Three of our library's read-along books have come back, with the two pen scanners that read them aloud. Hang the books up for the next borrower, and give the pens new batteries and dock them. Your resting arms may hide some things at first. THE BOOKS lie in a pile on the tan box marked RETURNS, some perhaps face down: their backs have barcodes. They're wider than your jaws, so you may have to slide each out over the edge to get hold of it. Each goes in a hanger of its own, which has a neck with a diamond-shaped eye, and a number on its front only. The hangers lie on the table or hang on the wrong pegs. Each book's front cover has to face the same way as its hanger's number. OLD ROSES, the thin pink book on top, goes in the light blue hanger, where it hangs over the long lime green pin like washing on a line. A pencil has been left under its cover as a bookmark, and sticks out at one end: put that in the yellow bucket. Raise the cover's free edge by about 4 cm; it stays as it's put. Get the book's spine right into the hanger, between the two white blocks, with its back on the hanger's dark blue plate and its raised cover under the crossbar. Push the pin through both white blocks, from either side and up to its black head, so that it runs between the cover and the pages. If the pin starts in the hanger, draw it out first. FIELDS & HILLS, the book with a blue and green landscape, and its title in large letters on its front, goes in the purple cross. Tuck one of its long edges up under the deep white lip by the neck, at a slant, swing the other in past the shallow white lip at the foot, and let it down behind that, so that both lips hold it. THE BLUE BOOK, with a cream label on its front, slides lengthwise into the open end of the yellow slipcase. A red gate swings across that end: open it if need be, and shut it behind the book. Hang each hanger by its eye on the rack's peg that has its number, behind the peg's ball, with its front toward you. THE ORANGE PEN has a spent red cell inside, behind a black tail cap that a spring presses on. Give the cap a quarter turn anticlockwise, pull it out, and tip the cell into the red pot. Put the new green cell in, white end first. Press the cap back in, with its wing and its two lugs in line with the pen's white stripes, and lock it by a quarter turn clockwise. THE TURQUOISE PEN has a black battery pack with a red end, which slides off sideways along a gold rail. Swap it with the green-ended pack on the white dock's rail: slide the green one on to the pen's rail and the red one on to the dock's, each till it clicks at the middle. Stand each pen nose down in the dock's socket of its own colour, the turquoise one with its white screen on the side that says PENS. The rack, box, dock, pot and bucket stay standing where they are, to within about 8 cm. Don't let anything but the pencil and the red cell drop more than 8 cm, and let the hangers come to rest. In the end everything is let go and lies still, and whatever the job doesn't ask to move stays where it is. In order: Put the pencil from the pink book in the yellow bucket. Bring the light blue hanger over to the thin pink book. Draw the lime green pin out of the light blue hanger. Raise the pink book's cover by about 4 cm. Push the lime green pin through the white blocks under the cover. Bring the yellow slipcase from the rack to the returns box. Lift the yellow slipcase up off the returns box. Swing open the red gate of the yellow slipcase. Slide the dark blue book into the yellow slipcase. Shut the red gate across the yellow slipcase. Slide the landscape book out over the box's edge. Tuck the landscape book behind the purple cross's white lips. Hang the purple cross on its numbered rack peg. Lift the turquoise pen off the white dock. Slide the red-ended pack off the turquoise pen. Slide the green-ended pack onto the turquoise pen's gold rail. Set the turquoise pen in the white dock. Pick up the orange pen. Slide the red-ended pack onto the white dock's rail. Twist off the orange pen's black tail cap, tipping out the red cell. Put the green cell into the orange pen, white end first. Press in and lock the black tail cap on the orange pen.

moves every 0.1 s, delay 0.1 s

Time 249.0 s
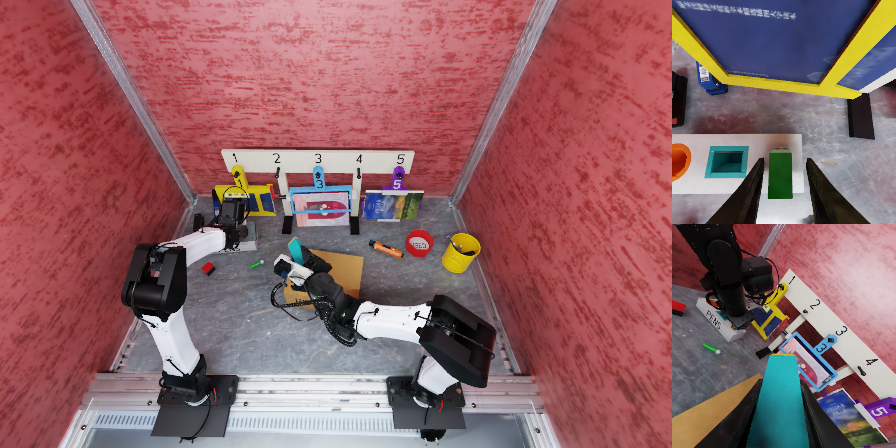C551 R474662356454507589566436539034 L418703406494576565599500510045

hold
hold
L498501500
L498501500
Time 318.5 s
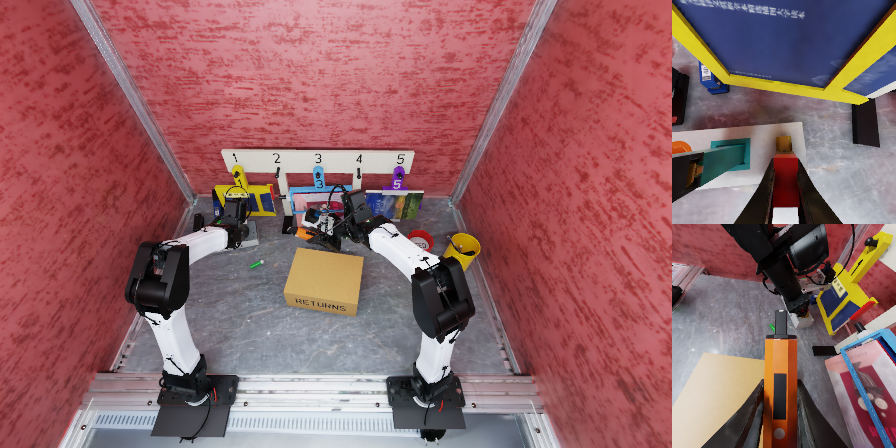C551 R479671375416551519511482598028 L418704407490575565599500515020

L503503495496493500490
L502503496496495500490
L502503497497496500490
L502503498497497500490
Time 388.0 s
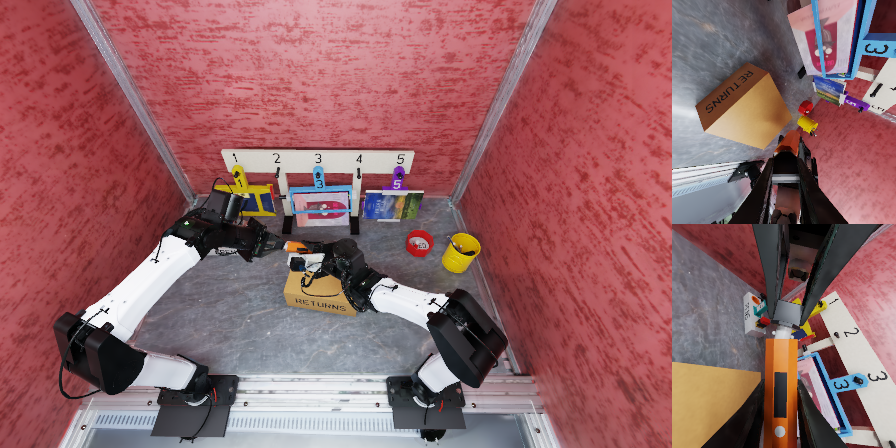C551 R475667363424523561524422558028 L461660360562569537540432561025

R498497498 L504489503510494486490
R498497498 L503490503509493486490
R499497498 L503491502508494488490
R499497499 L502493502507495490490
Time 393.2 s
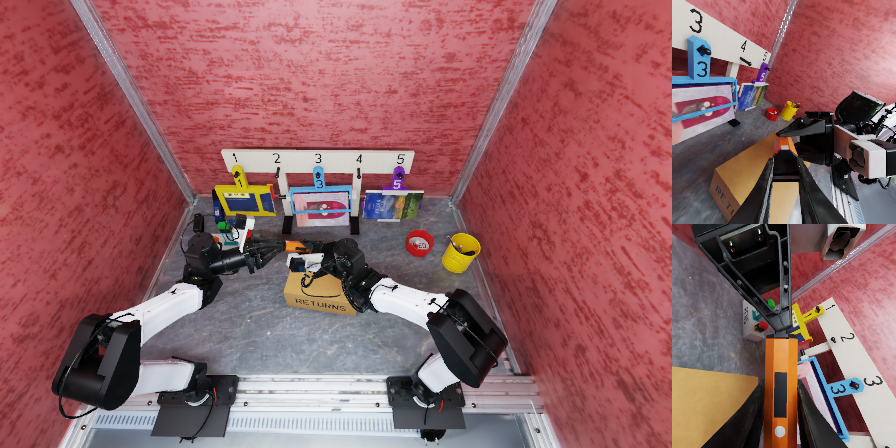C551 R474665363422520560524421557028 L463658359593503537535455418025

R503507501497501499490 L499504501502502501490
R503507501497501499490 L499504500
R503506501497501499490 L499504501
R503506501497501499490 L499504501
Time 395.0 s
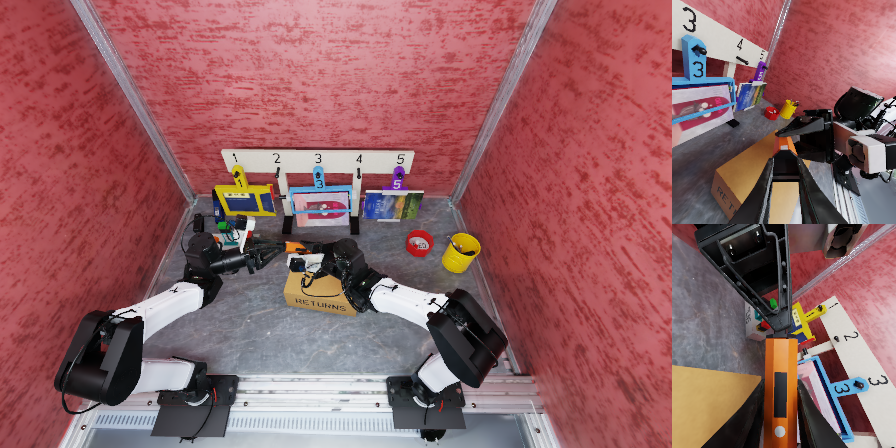C551 R474666362422521559523422559028 L463659359594503535533458416025

R502501501
R502501502
R502501502
R502501502
R502501501
hold
R501500501500501500538 L499497500
R500500500500500500538 L499495500
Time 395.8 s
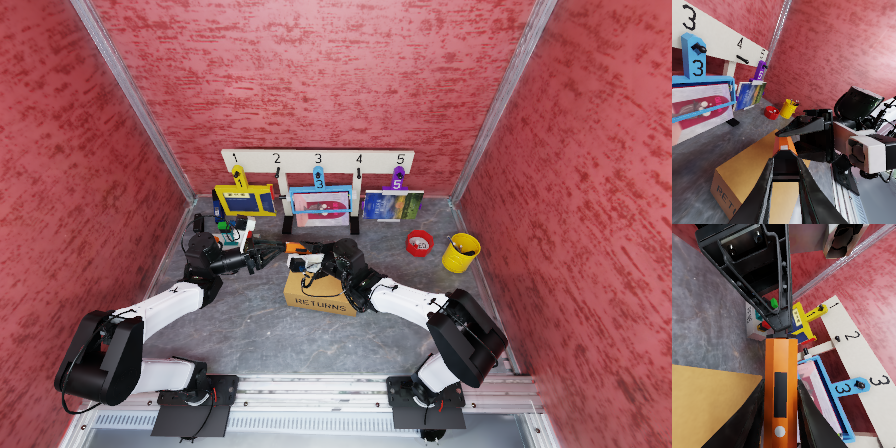C551 R474666362422522559523423559030 L463659359594504535533457416025

R500500501500501500531 L499495499
R502503503 L500493499
R503506505499504498500 L500491499503500499490
R504506506499504498500 L500490499504499499490
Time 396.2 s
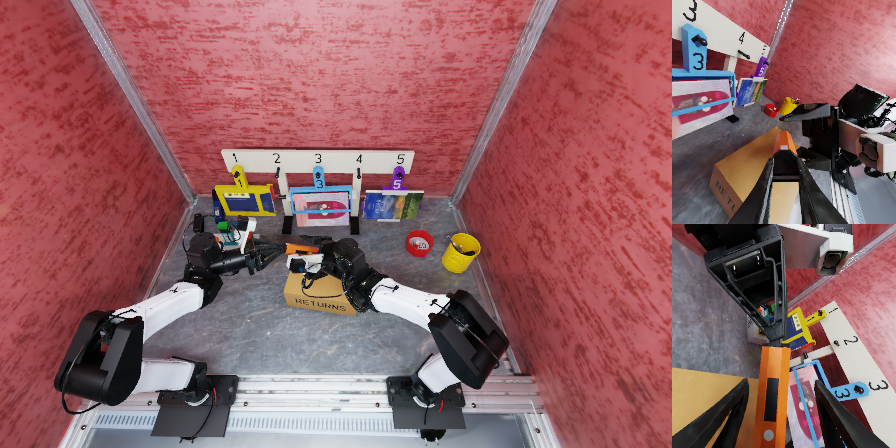C551 R473665361420520557523423559064 L463661358594505535533455417025

R516506495498503497500 L500490500504499499490
R528506484497503496500 L500490499504500499490
R540506474495503496500 L499491500504500499490
R547511472492503496500 L500493500503500499490
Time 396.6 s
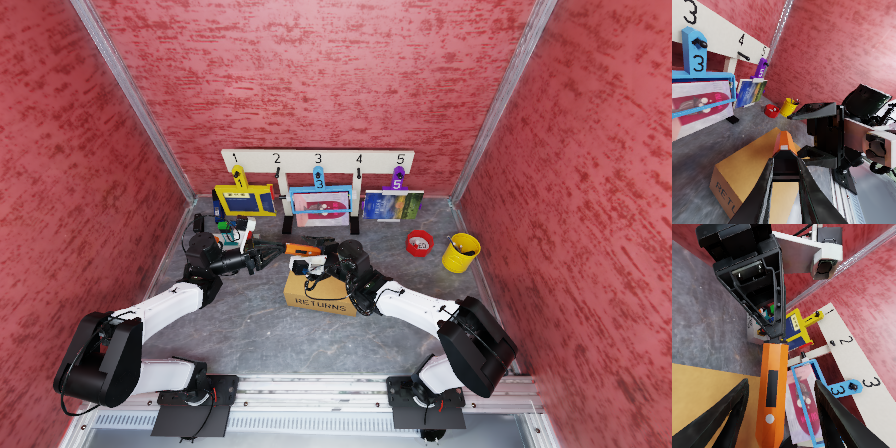C551 R476661358420518557524422558064 L463660358593505535534455417025

R557519490481512500500 L477516509490490511490
R566528506471519503500 L453539518476481523490
R572532518464526506500 L434540524471474530490
R575535521462528509500 L427540523470473533490
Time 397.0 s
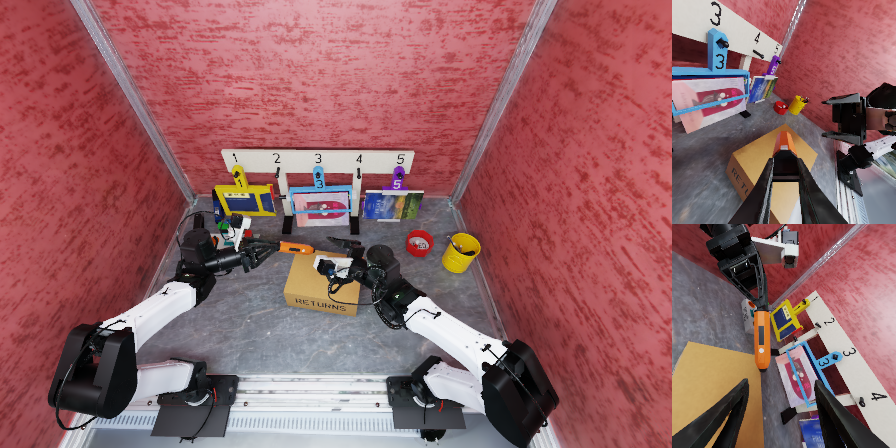C551 R495656355426519565536430561064 L455661362588516545547455424025

R574535518461529511500 L426540513468475534490
R573532517462530513500 L425538506468477535490
R571527514463530514500 L423536503466479535490
R570519513466530516500 L420536499465480534490
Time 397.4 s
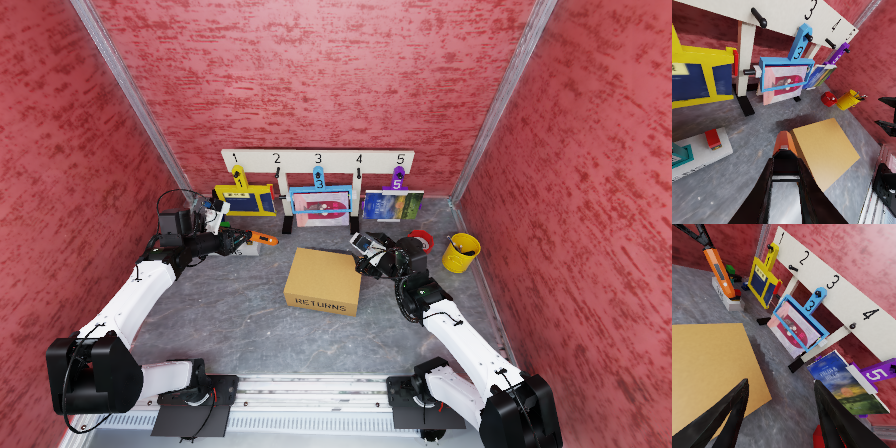C551 R519661363446533577564456563064 L432663373561550562579462452025

R569517510468531517500 L418532496464482534490
R569519508468531518500 L418527493464483533490
R569520509470531518500 L422522497467485530490
R570521510471531518500 L425518500470486526490
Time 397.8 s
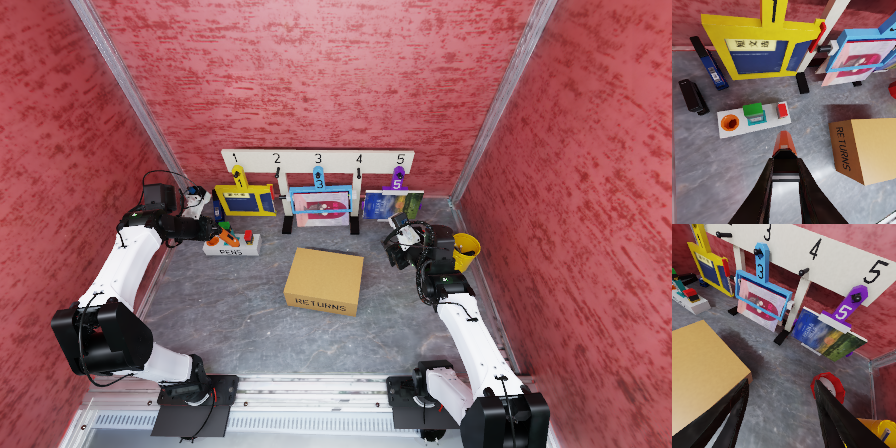C551 R543660369466544583588483544064 L407666379526579555596483479025

R546519506479520512500 L445520511478491517490
R522515502487510506500 L464522522485495508490
R504515498492502503500 L480525526490499502490
R500513498494500501500 L486524529492500500490
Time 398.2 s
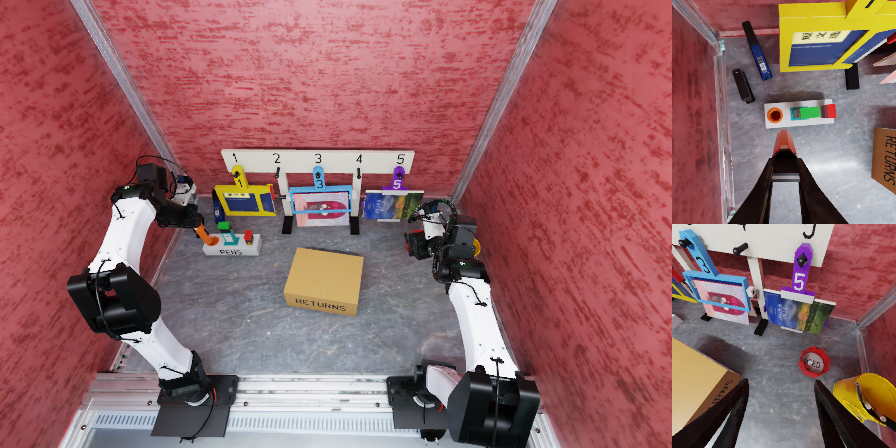C551 R558661372479553582597498525064 L390668388506589545600498491025

R500512498495500501500 L490527527493500499490
R500512499495501500500 L493529526494500499490
R501512499495501500500 L496526514494500499490
R502512499495501500500 L498519506495500499490
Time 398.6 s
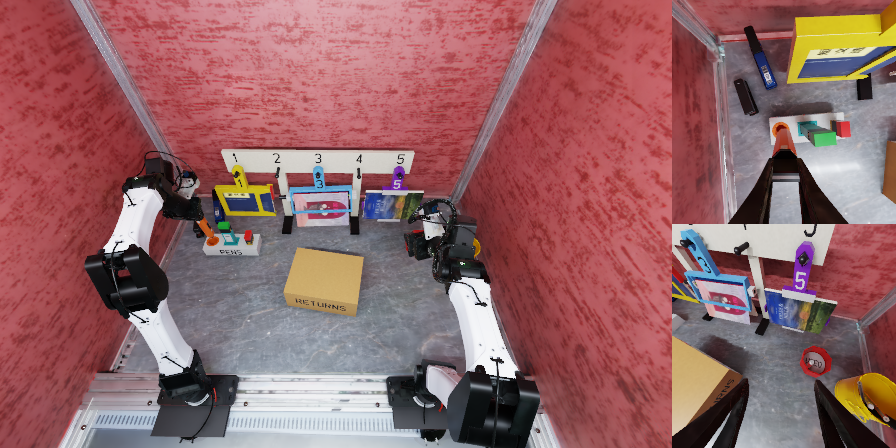C551 R558661372479553582597499526064 L387674399506590542600498491025

R501511499495501500500 L500511500496500499490
R501509499496501500500 L500507500497500499490
R502506499 L500507499497500499490
R501502500 L500507499497500499490
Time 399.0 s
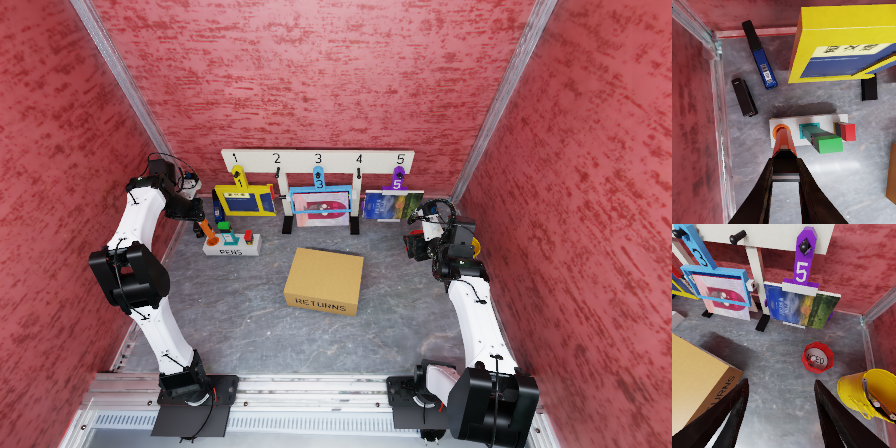C551 R558663371478556580597501526064 L387676400506591541600498491025

L500508498496500499490
L500509498496500499490
L501507497497500499490
L501504496
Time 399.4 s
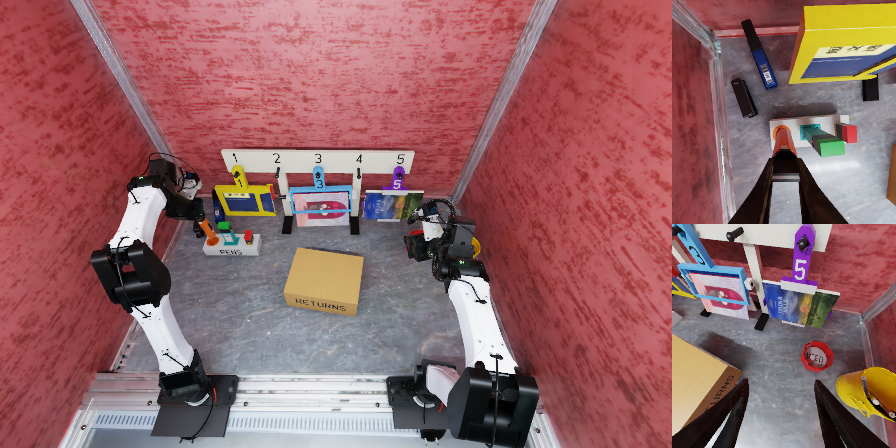C551 R559664371479557580597501525064 L387677400506591540600497491025

L501501497
L501501497
L500500498
L500500498
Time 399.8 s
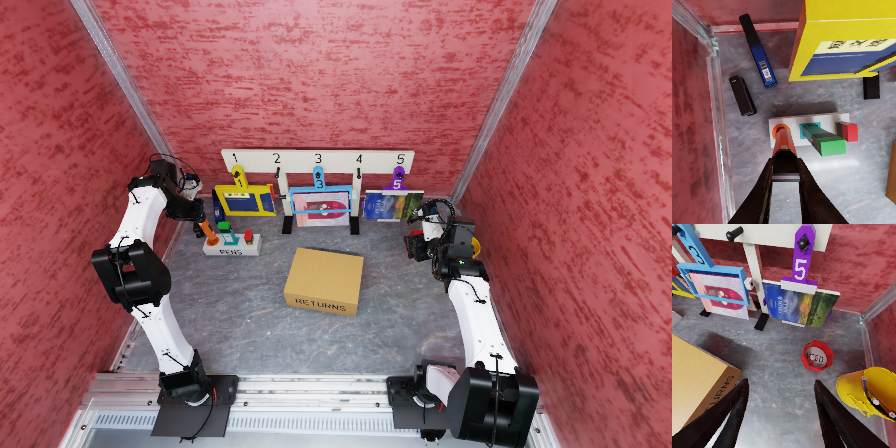C551 R558664371479557580597501525064 L387678400506592539600497491026

hold
hold
hold
hold
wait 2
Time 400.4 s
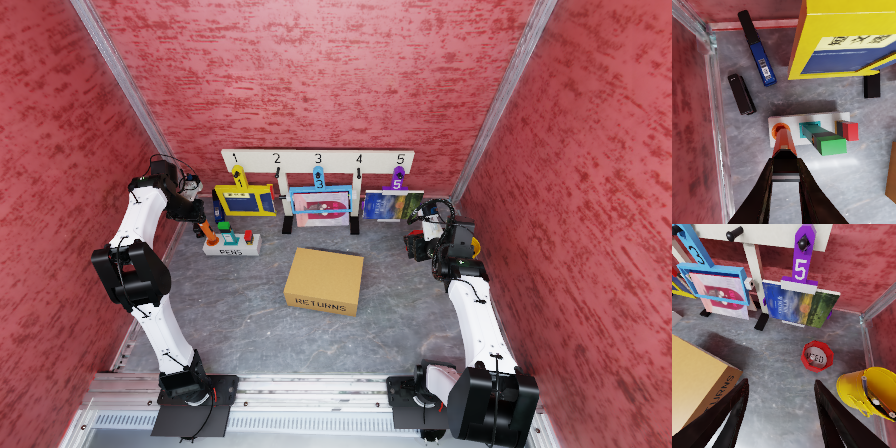C551 R558664371479557580597501525064 L387678399506592538600497491026

L500498500
L500498501
L500497501
L500497501
L500497501
L497499500500500500490
L495501500500499500490
L494504501
L495507503499499500490
L497510505500499501490
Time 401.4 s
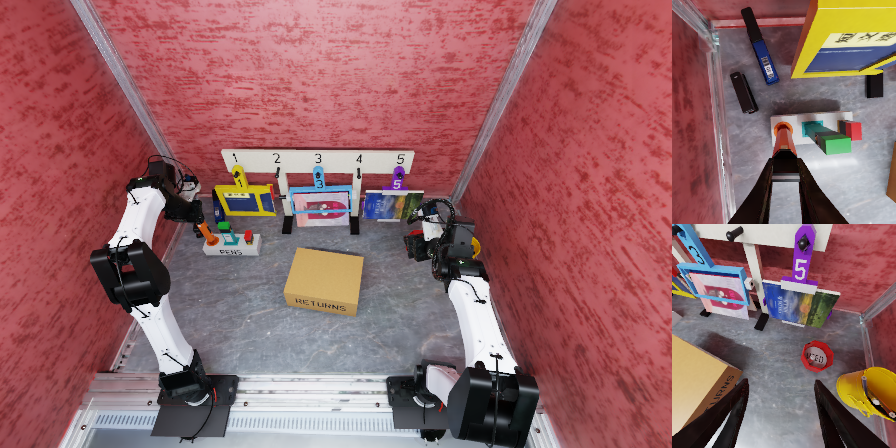C551 R558664371479557580597501525064 L386679399506592538600497493026

L499513507501500503490
L501518505501500503490
L503517503501501504490
L502511502502500504490
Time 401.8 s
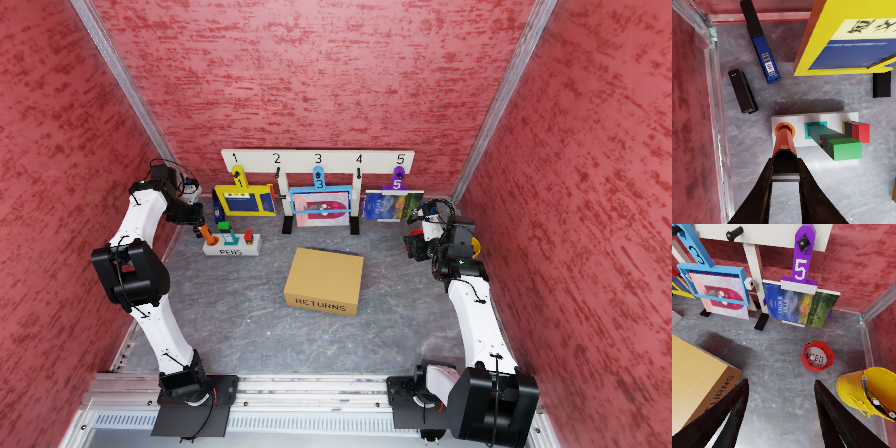C551 R558664371479557580597501525064 L385683399506593537600497493026

L501503504503500504490
L501501503503500504490
L501502502502500503490
L501503501501500503490
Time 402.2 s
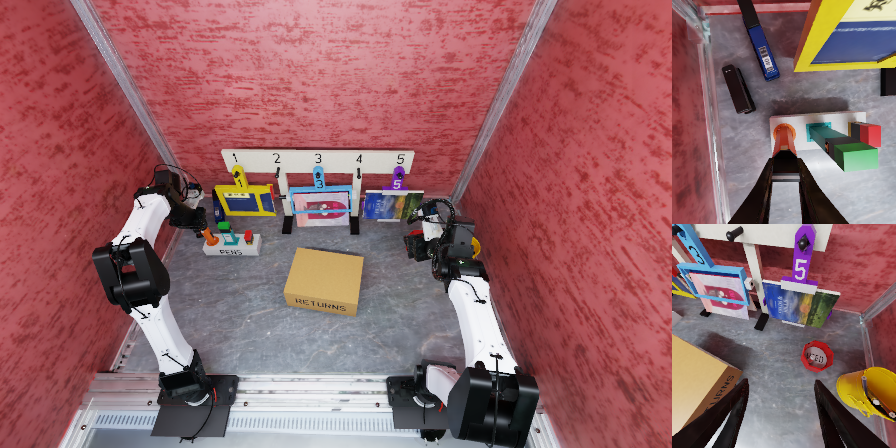C551 R558664371479557580597501525064 L386687399505593537600497492026

L501503502
hold
hold
L501497501
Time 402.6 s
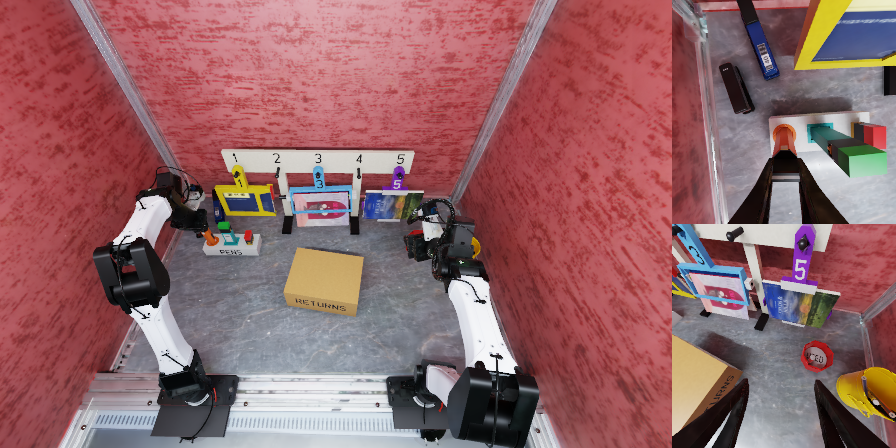C551 R558664371479557580597501525064 L386689399505593537600497492026

L501497501
L501497501
L500497500
L500497500
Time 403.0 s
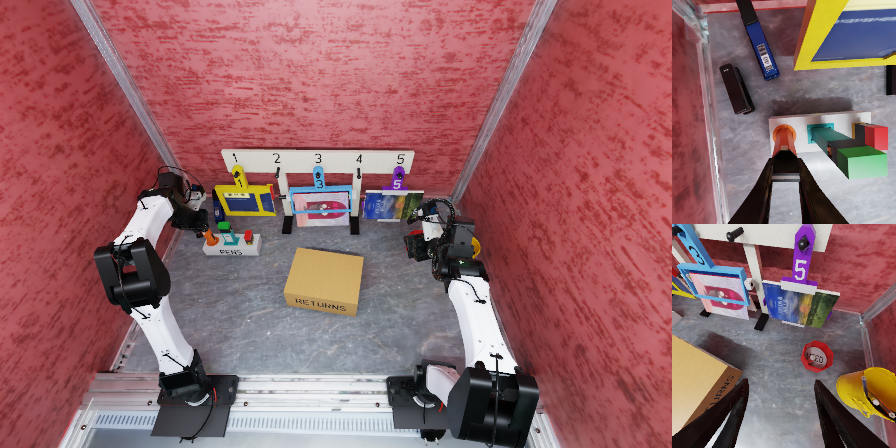C551 R558664371479557580597501525064 L386689399504593537600499492026

L499498500
hold
hold
hold
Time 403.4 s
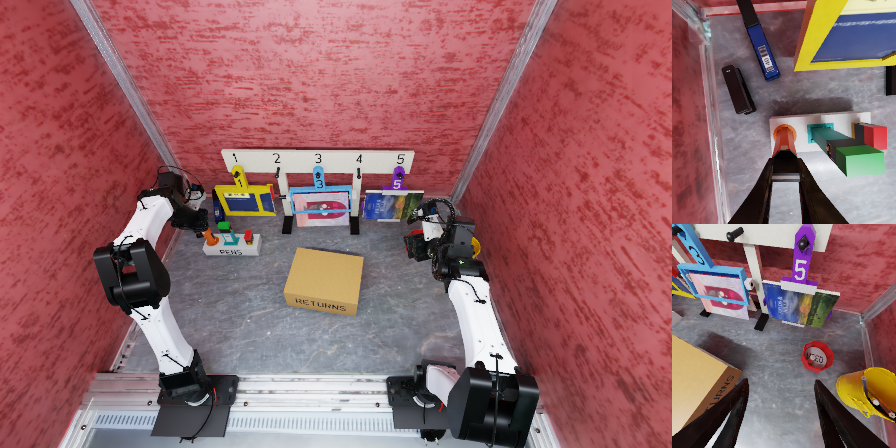C551 R558664371479557580597501525064 L386688399503592538600500492026

L500500500500500500519
L500500500500500500519
L500500500500500500517
hold
L501502499
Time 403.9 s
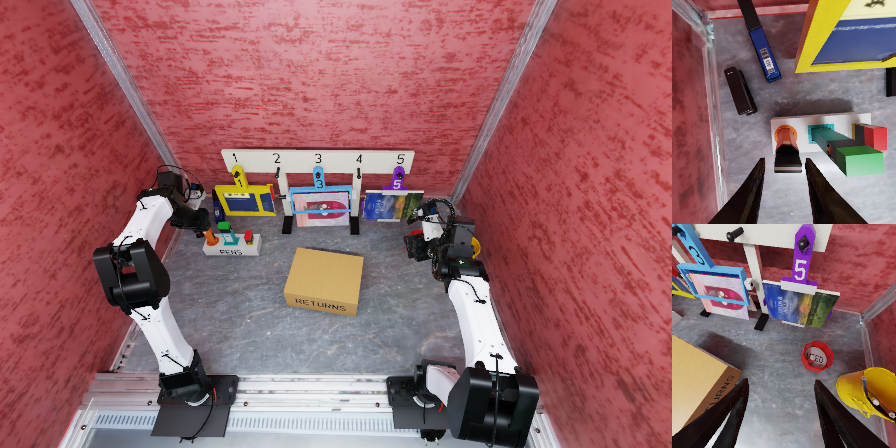C551 R558664371479557580597501525064 L386688399502592539600501492043

L501502499
L502487493499501498500
L504472487500502498500
L507451480511505496500
L512434475523508495500
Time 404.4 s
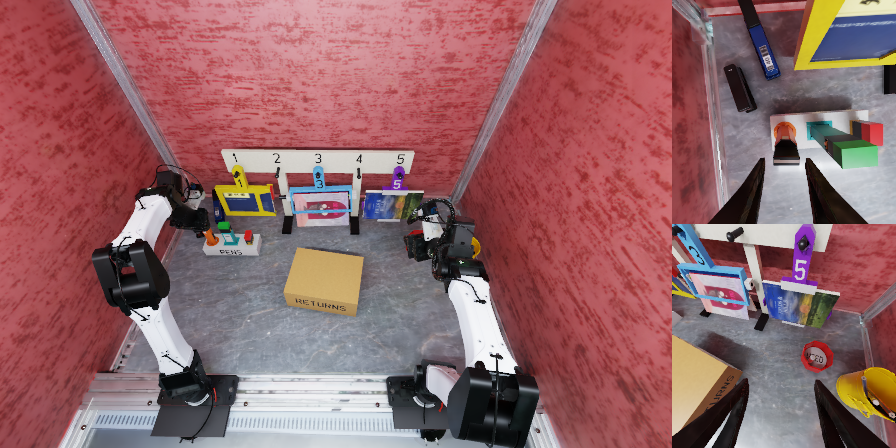C551 R558664371479557580597501525064 L386685397503592539600500492043

L516436457532509494500
L516444449536509494500
L517458443536509495500
L517463445537508496500
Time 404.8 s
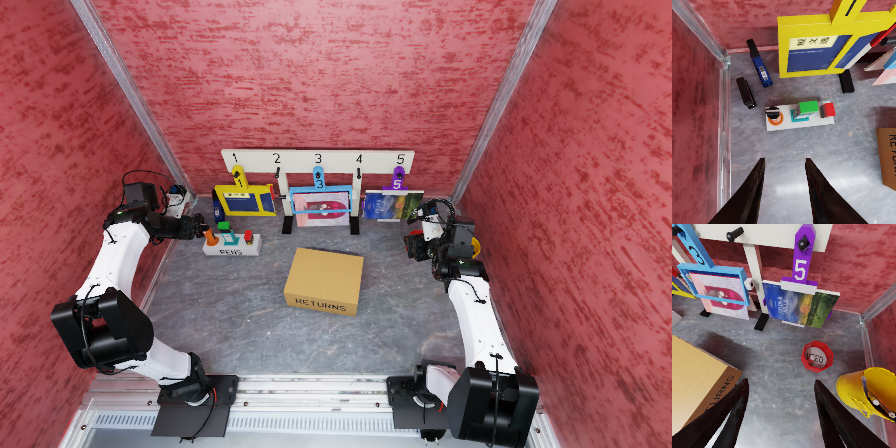C551 R558664371479557580597501525064 L390667378509578562599499488043

L512473470528507498500
L508481494518507499500
L504488513509506499500
L501500512503505499500
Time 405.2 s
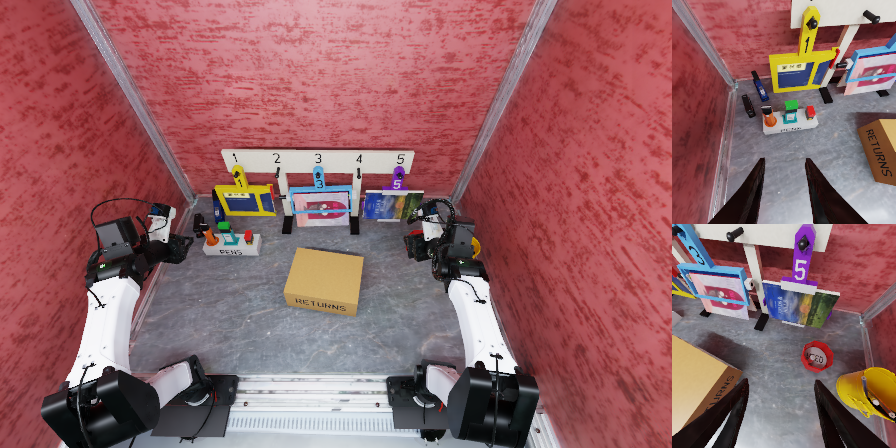C551 R558664371479557580597501525064 L394658365512559580599501484043

L500501508502503499500
L500500507502503499500
L500501506
L500502503
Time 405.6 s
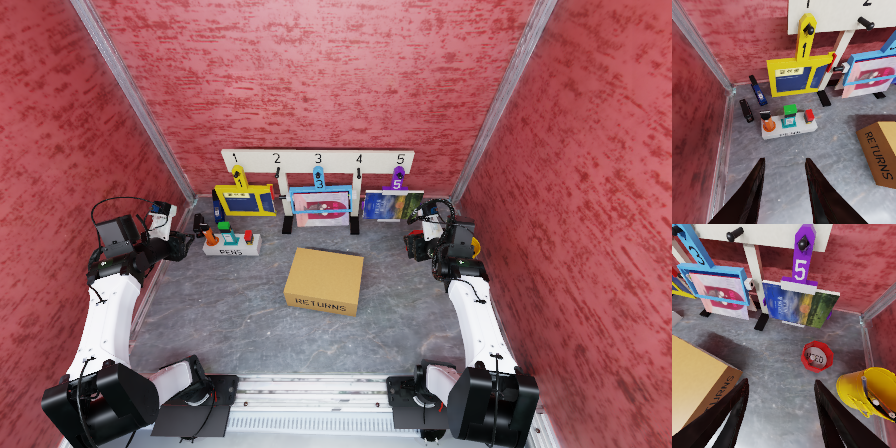C551 R558664371479557580597501525064 L394658367515557581598500482043

hold
hold
hold
hold
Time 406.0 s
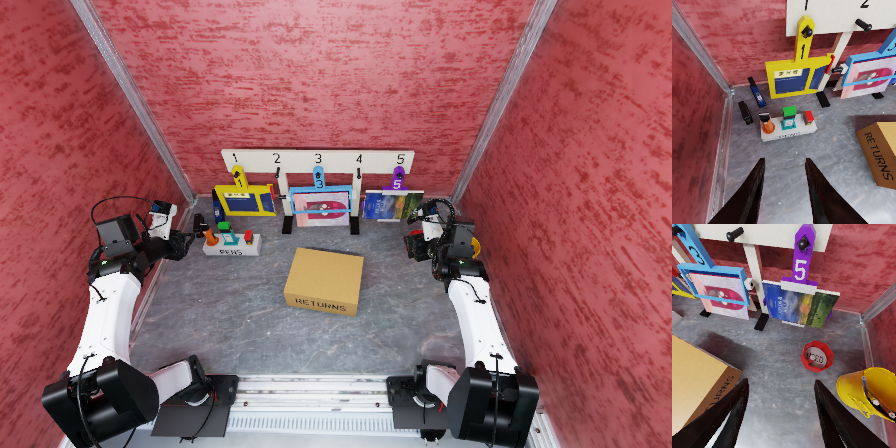C551 R558664371479557580597501525064 L394658368516556581598500481043

hold
hold
hold
hold
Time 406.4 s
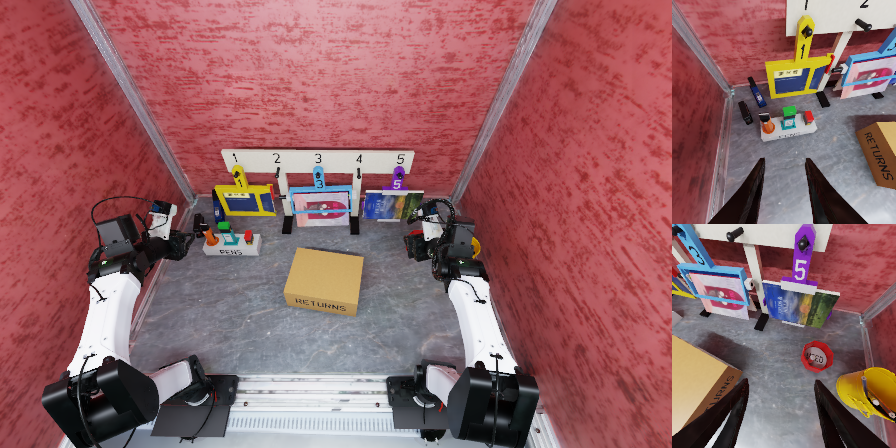C551 R558664371479557580597501525064 L394658368516556581598500481043

hold
hold
hold
hold
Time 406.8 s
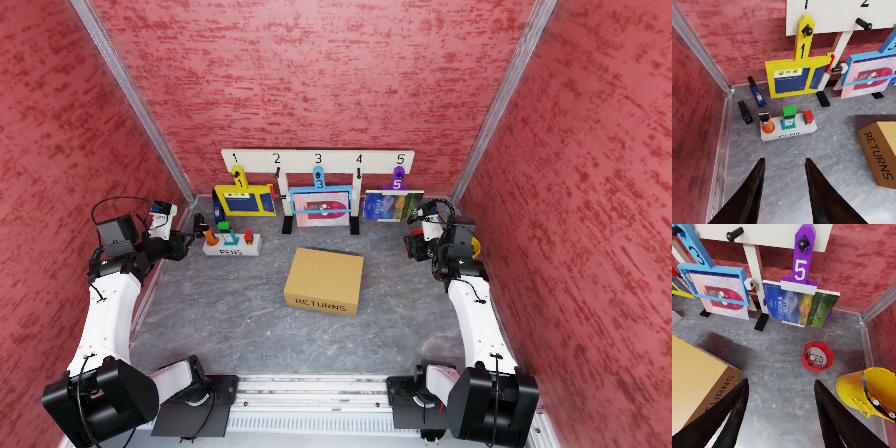C551 R558664371479557580597501525064 L394659368516557581598500481043

hold
hold
hold
hold
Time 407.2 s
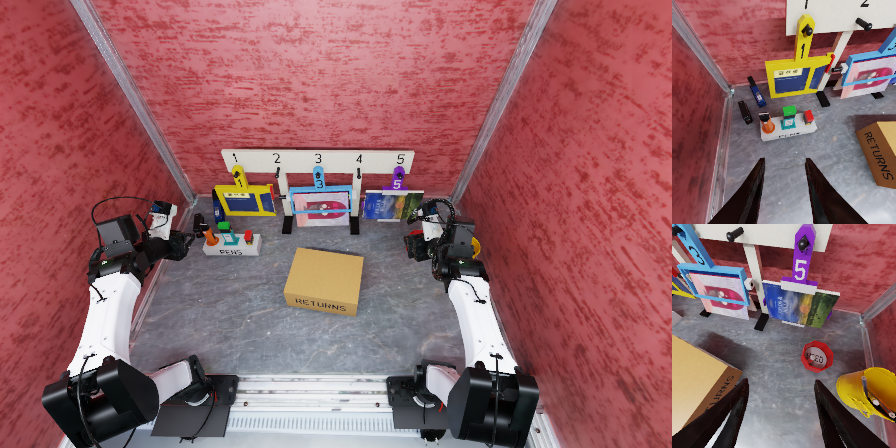C551 R558664371479557580597501525064 L394659368516557581598500481043

done
